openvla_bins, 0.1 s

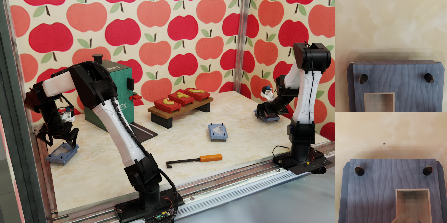R 478 18 1500, -19 46 87, 95 -14 28, 93. L -399 126 1179, 7 79 61, 97 7 -21, 93. Camera 632, 0 -92 -40

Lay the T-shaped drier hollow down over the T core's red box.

128 128 128 128 128 128 255 129 131 130 128 128 128 255
